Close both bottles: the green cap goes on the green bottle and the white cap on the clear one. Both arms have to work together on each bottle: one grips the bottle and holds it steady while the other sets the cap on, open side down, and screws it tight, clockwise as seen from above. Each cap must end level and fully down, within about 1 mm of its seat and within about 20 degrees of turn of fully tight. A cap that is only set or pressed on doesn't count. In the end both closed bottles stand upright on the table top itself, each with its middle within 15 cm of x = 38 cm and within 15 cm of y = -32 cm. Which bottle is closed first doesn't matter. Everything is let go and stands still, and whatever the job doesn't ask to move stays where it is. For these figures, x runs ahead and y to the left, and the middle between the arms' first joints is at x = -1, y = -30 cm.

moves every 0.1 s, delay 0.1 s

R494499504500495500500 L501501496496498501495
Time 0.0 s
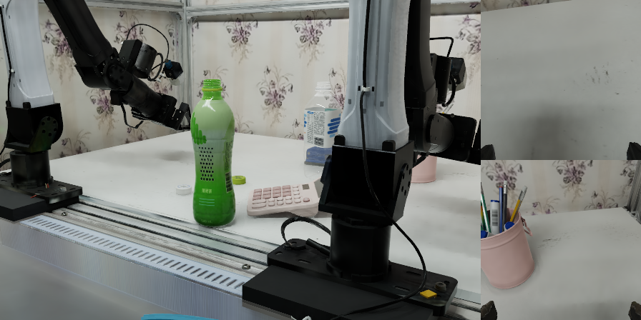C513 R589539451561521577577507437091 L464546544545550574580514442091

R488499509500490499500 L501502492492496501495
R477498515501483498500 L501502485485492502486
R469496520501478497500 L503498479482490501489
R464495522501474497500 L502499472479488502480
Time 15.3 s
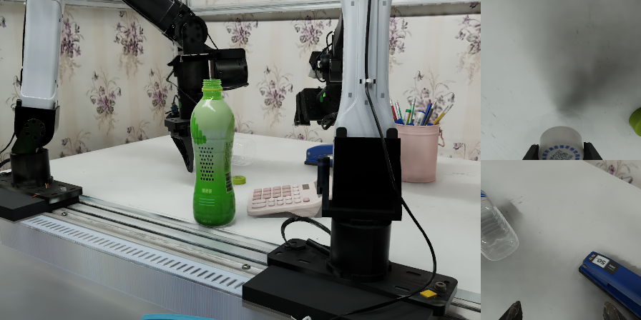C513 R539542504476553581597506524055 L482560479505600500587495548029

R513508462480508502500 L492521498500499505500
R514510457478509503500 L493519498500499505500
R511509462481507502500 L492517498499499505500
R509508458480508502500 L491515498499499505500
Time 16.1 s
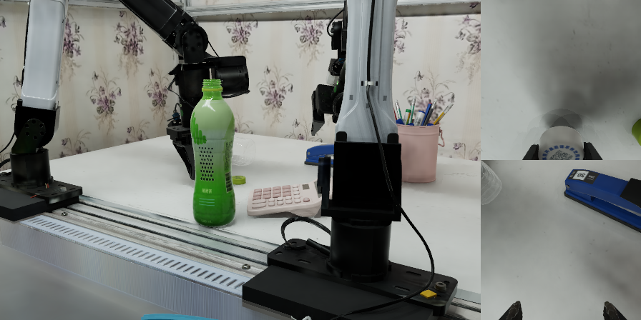C513 R544544486483575564599515508055 L483563479506600500587495549029

R498505455479505501500 L490510498500499505500
R495503454478504499500 L494506499500499503517
R492502451477503498500 L497503500500499502517
R491499459480502498500 L499501500500500501511
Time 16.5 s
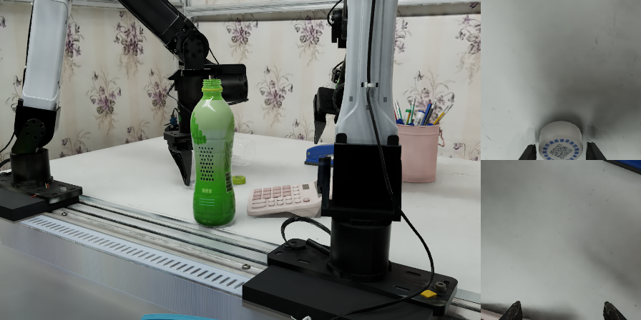C513 R544547472486588546599516499055 L481566478502600500587499550045

R485496458479499496500
R481496456478497494500
R484496464482497495500
R481496464481495493500 L500486500
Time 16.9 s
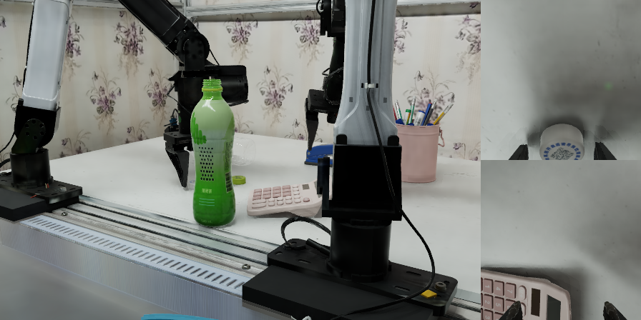C513 R539547464488594532599513499055 L480566478501600500587499550045

R479495466481493491500 L500472500
R475495471482489489500 L501463511499497500513
R475499474482488488500 L502458523498494499513
R481503477483490488500 L500461528497493500507
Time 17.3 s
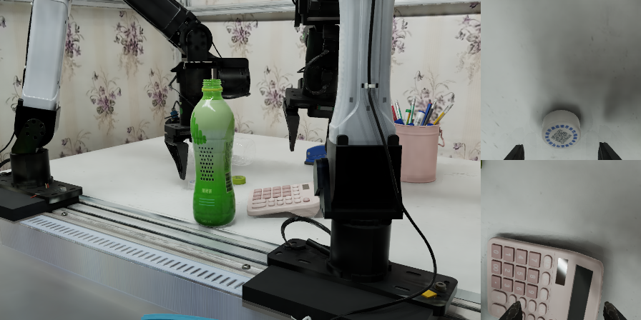C513 R530546458492598518600507507055 L481561479500600499586501551054

R483503480484490488500 L495468533496492501529
R483500483486489488500 L494474533494492501529
R482498485487488488500 L494480535493492502516
R479498489488487489500 L495484537493493501505
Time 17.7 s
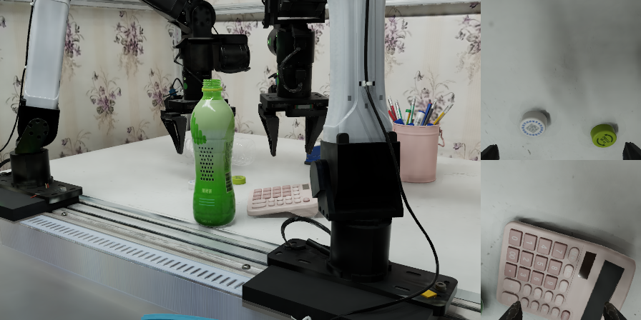C513 R522547457500600508598498520055 L482551492501600498579500561086

R478498491488487489500 L497486537494495501500
R477498493488486489500 L497486536495495500500
R474499497489485490500 L498486538496496499500
R472500500490484491500 L496487538497496498500
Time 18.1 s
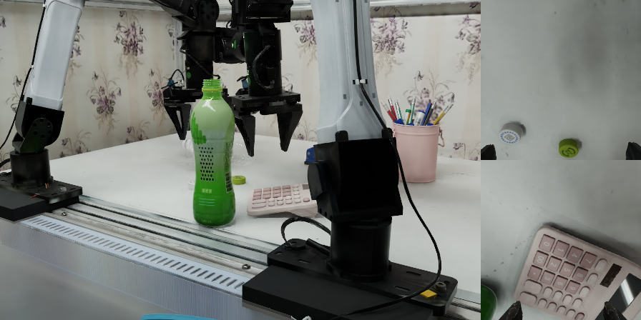C513 R512546459507600503594493534055 L481547506500600495573503568090

R470502503491483492500 L496488539497496498500
R470504505492483494500 L496488538498496498500
R471506507492484496500 L498488538498496498500
R471507508492484498500 L497488538498496498500
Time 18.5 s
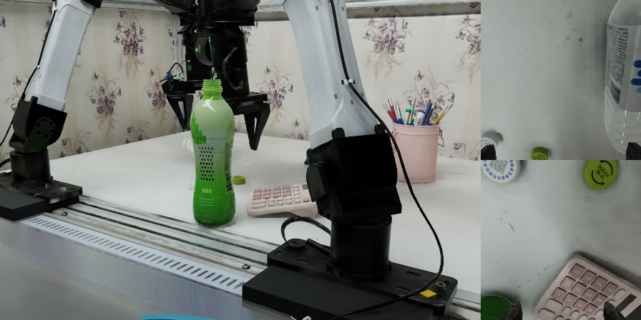C513 R500548465510600502587491548055 L481544520502600495568502574090

R482505502493488498500 L498490526498498498500
R481508502493488500500 L497491526498498498500
R480509502493489501500 L497491524498497498500
R477510507494489502500 L498490528498497498500
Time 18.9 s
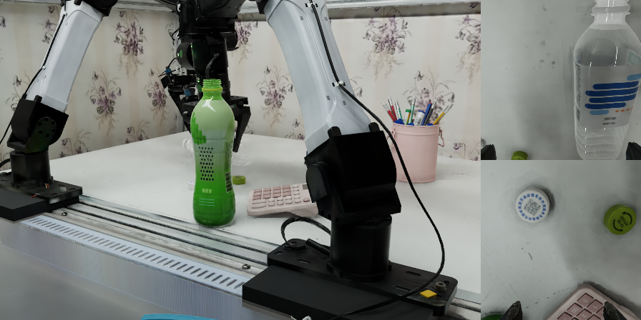C513 R492550471509600503582491556055 L480542531504600496564501577090

R478511504493489502500 L496492526498497498500
R485508497493491501500 L497494517
R489506495493492501500 L498495511498499499500
R492505493493493500500 L499495509
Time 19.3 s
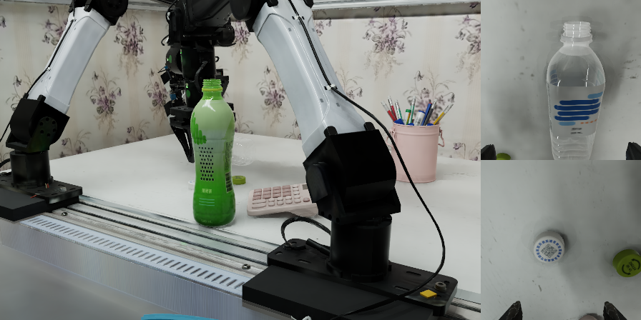C513 R485553476505600504578494562055 L480540540505600497560500580090

R492505494494494500500 L499495510498499498500
R492506493494494500500 L498496511
R493506492494494500500 L497497510499499498500
R493506493494494500500 L498497509
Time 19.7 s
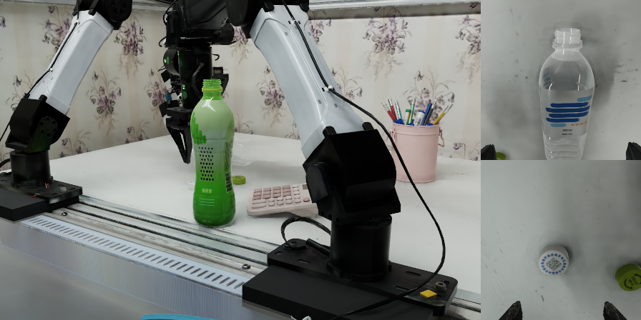C513 R483554478503600504577496564055 L480539543505600496559500581090

R493506494494494500500 L499496508499499498500
R493506494494495500500 L500496509
R496505491494495499500 L499497507
R498504488494496499500 L499498504
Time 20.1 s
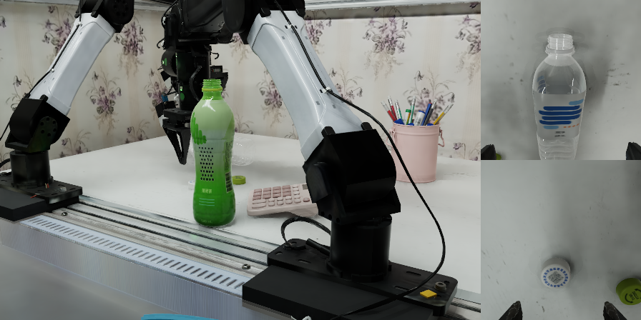C513 R481555481500600504575497566055 L480538545505600497558499582090

R500503487494496498500 L499499501
R500503487494496498500
R500503487494496498500
R500503487494497498500
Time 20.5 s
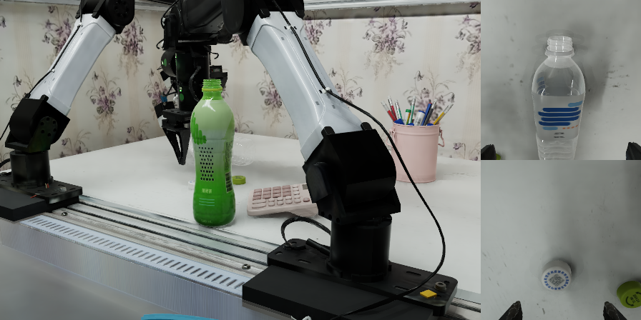C513 R480555481500600504575497566055 L479538546505600497557500582090

R500503488494497498500 L500499502
R501502492496498499500 L500499502
R501501495
R501500498
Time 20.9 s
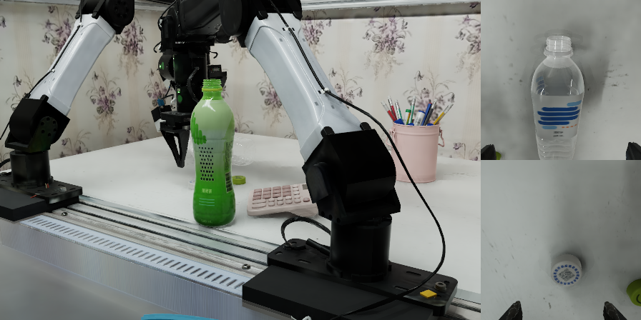C513 R480556478501600500573499569055 L479538546507600496558500582090

hold
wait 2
R501504501 L504506497
R502509502 L507511495501500501500
R502516502500501500495 L511522491501500503500
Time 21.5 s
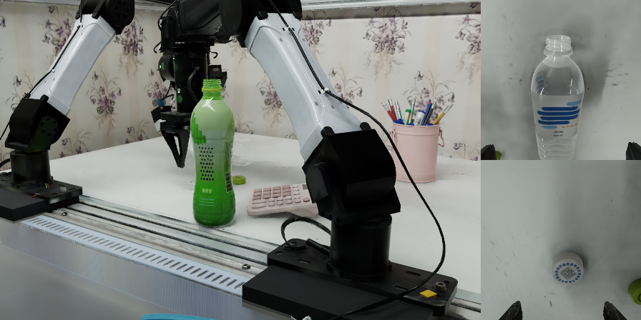C513 R480556477502600499573500569055 L479539546507600495558500581090

R502521504500501500495 L515530490502500503500
R501522505501501500495 L518535489504501503500
R501522506 L518537492505500503500
R501520506 L515535497506499502500
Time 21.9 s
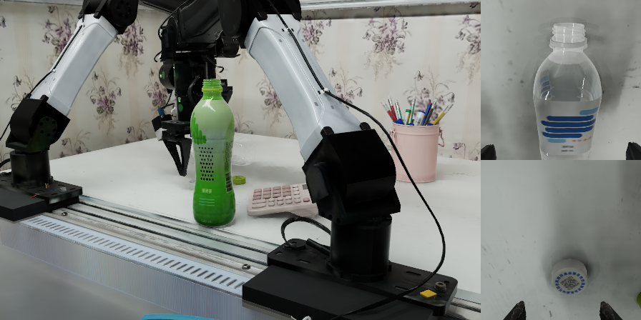C513 R480561477502600497573500569050 L482547541503600493560504580090

R501516507 L513531501506498501500
R501514507 L510528502506498501500
R501510505 L507520503505498501500
R501510504 L505517503504498501500
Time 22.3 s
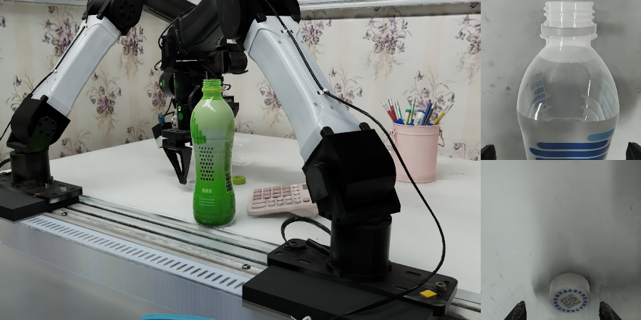C513 R480564477502600498573500569049 L486556539502600496560503580090

R501509504 L504515502504499501500
R502510503 L502517500503499502500
R503510503 L501515499502499502500
R503509503 L502511500502499502500
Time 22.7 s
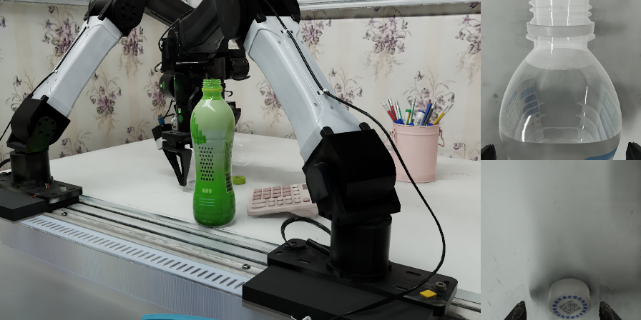C513 R480565477502600498573500569049 L487559540502600497560501580090

R502507503 L501507500
R502506503 L500505500
R502506503 L501504499
R502506503 L500504499
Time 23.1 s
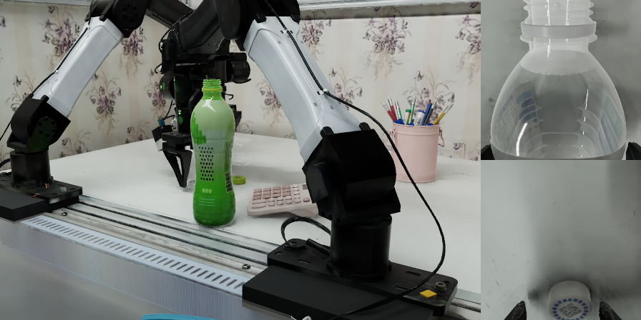C513 R480566477502600499573500569049 L487561540501600498560501580090

R502505502 L500504499
R502504501500500500494 L499503499501499501494
R501502501500500500494 L499501501501499500494
R501500502500500500488 L499500500501500500488
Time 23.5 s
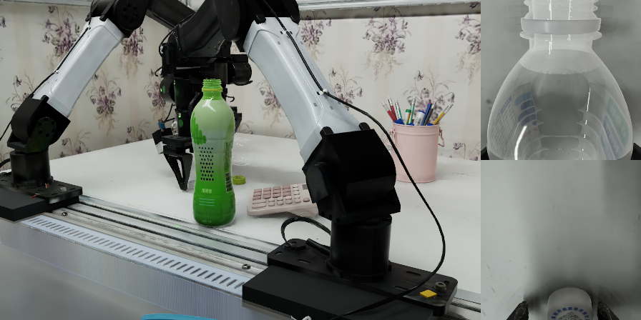C513 R480567478502600498573500569045 L487562540500600499559501581086

R501499501500500500488 L500499500500500500488
R500499501500500500488 L501498500500500499488
R500498501500500500488 L501497500500500499488
R499497501500500500488 L501497500500500499488
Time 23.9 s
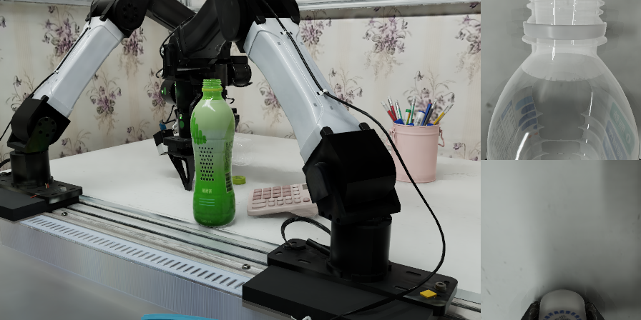C513 R481568478502600498573500569030 L487563540500600499559501581069

R499498501500500500488 L501497500500500499488
R499497501500500500494 L501497500500500499488
R500498500500500500494 L501497500500500499488
R500499499500500500494 L501497500500500499488
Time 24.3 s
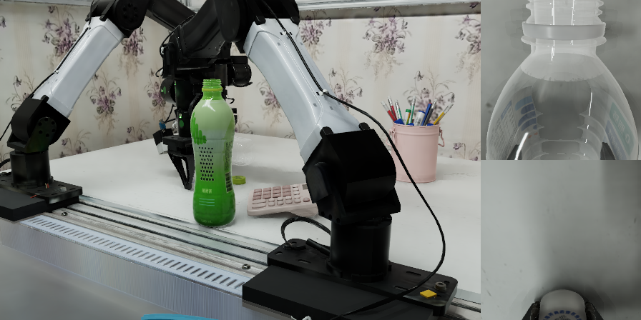C513 R480567478502600499573500569029 L487563540500600499559501581054

R501499498500500500504 L501497500500500499488
R501499499 L501497500500500499494
R501499498 L501497500500500499494
R501493498 L501492500500500499494
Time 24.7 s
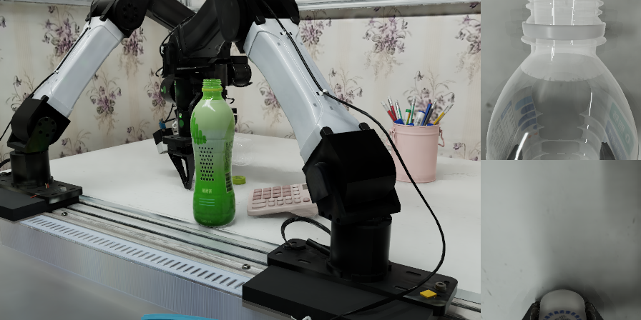C513 R480567478502600499573500569029 L487563540500600499559501581053

R501488499 L501486500500500500504
R500488499 L500486501
R499488501 L500487501
R499489502 L499492499
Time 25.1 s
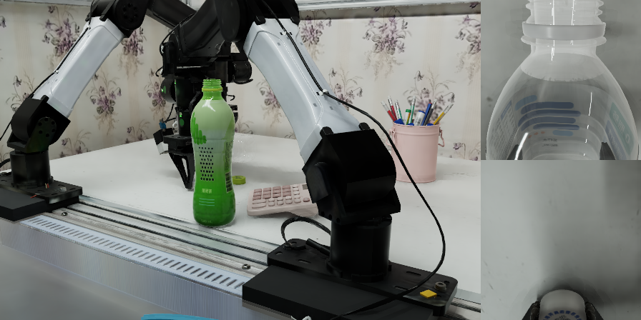C513 R481567477502600497573500569029 L487561540500600499559500581053

R499491502 L498494499
R499491502 L499494500
R498491503 L500494500
R498491503 L500495500
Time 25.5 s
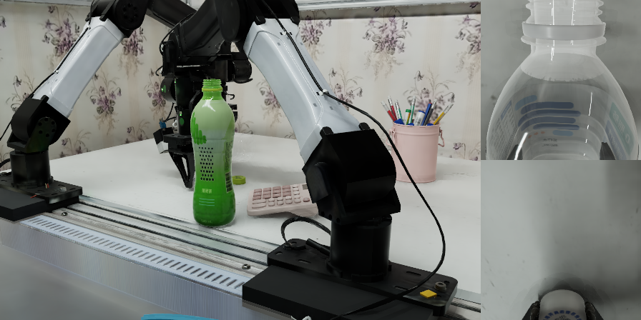C513 R481566477503600497573500569029 L487560540500600499559501581053

R498492503 L500496500
R499493502 L500496501
R499494501 L501496501
R499494501 L501497501
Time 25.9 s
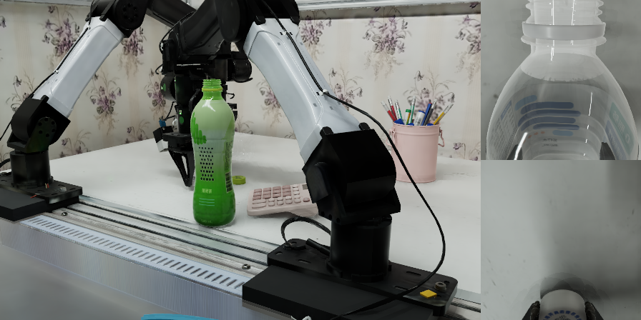C513 R481566478502600497573500569029 L487560540499600498559502581053

R499496501
hold
hold
hold
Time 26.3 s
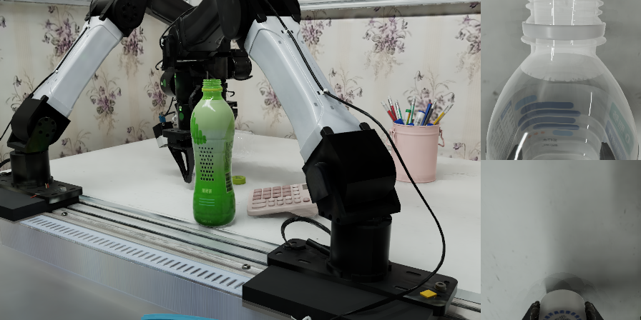C513 R480564478502600499573500569029 L487559540500600499559501581053

hold
R501492500 L502493499502503499500
R501483500 L504485498503505497500
R504474500500497500500 L509480496507511494500
R508468499500495500500 L512480493509517492500
R517465496500490499500 L515484491511521491500
R523464495501487499500 L518487493513523490500
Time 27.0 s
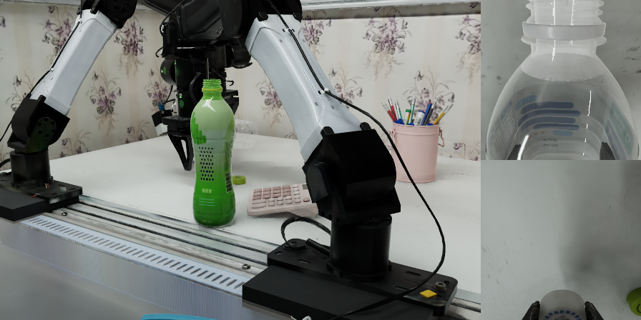C513 R481557479501600500571499571029 L489552538506600505566493575053

R527466494501484499500 L519488495515524490500
R528469493501482498500 L520488496516524490500
R530474489500481497500 L521487496517524489500
R530479487499480496500 L522486497518524489500
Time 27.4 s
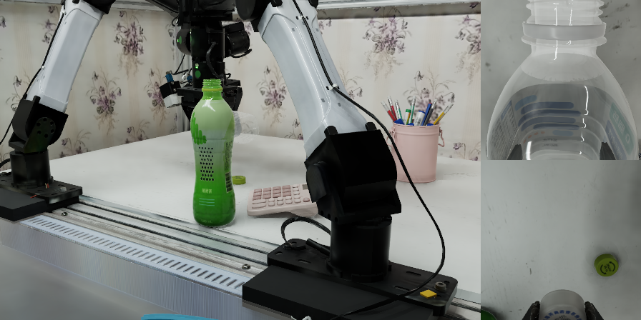C513 R488543479499600504561497579029 L492547533517598513579479558053

R531480487499480496500 L523487497518524489500
R532479488500480496500 L525487497518524489500
R534479488500480495500 L526489496519524488500
R535479487500479495500 L527489495519524488500
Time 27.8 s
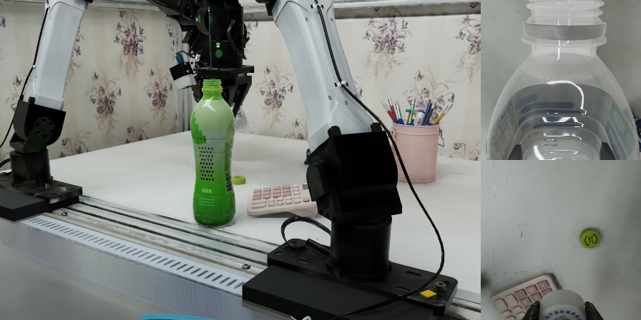C513 R497534476499600507546495589029 L496542529529593522587465535053

R535479487500479495500 L529488494519525488500
R536480486500479495500 L532486495519525487500
R537480486500479495500 L533486493519525486500
R537481485500479495500 L532487492519525486500
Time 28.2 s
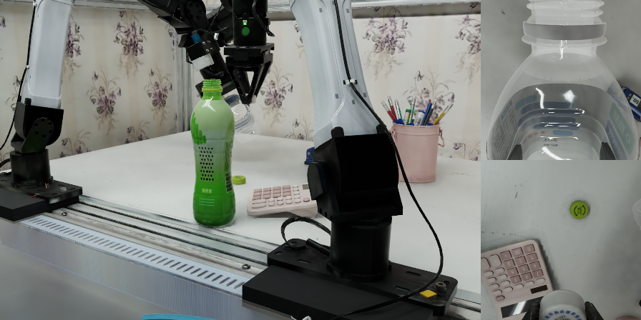C513 R507525474500599511529490595029 L501540524542587527588454510053

R526490489499485495500 L527489496515518488500
R525491488498484495500 L528487495516518488500
R528491489498484495500 L529485493517519487500
R533487487499482496500 L530484488519522486500
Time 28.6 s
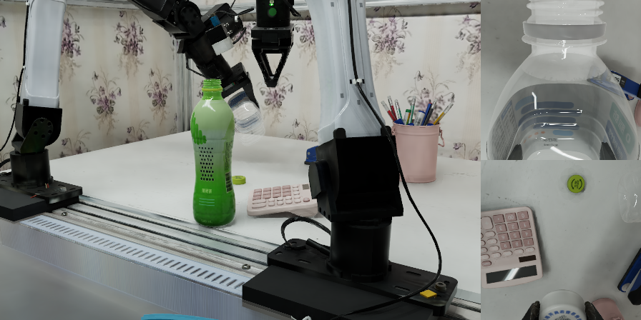C513 R517518471502599514514486598029 L506539521553580528584448488053

R538483486501481496500 L532482486520523485500
R537482485501480496500 L533480486521524484500
R533484484500479496500 L534479485521524484500
R528489485499480496500 L533478484522524483500
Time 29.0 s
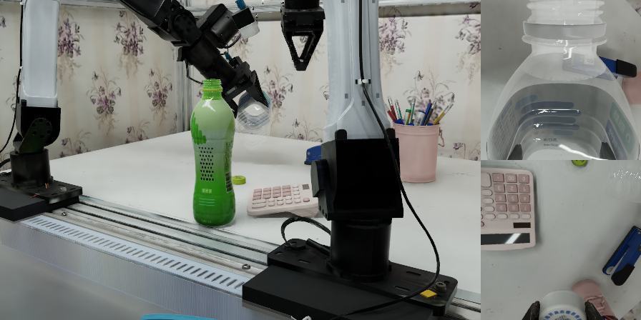C513 R529510468503598519499481598029 L512537515565571527575444465053

R524491487499481497500 L533477483522524483500
R520491489500482497500 L532477482522524483500
R517492490500484498500 L531476481522524482500
R509496493499488499500 L530477480523524482500
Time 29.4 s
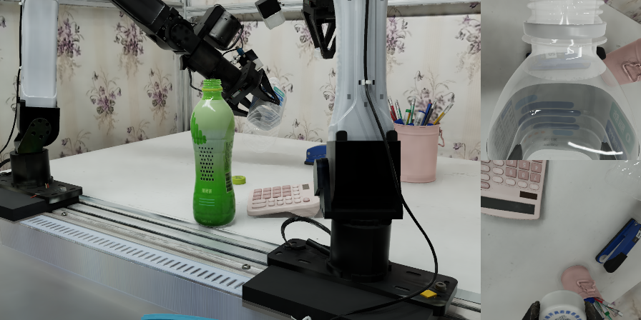C513 R538505464504598521483480596029 L518535509577560521559445442053

R503500497498492500500 L529480479523524483500
R499503500498495501500 L529481479523523483500
R497504501498497501500 L529485478522523483500
R497505501498498501500 L528492478522523484500
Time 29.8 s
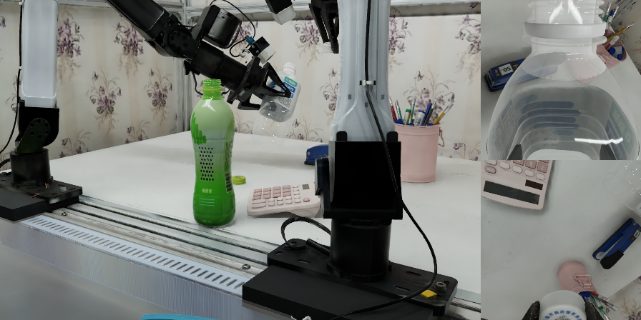C513 R541503462504597522476479595029 L525529503587547514539451422053

R498505501 L526496477522524485500
R498505501 L525497476522524484500
R498505501 L525496476522524484500
R499505501 L524498475522524483500
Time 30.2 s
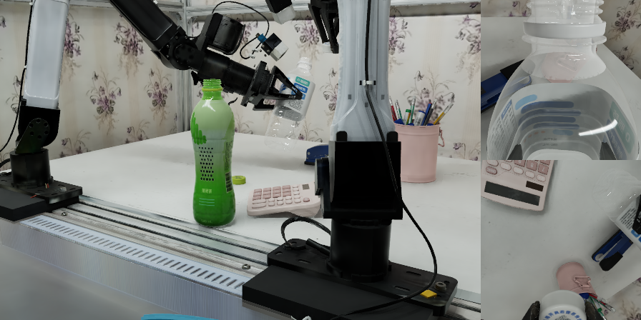C513 R541503462503597522475479595029 L531529497593537502517462409053

R499504501 L523499475522524483500
R500504501 L522498475522524482500
R500504501 L522496476523524480500
R500502501 L521494476523524479500
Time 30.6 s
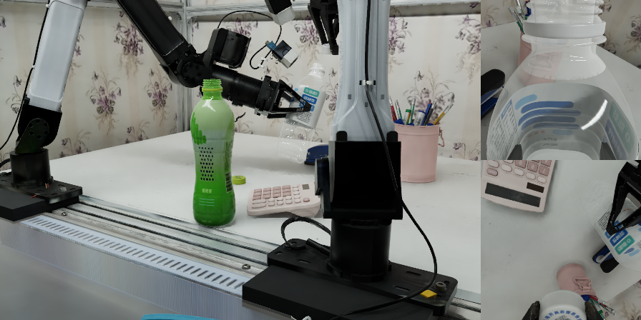C513 R540504462503598521475481595029 L536534490595529486492477403053

L519495475523523478500
R500503505 L515498474523523478500
R500506509 L513501473523523477500
R501509515 L509508477520520479500
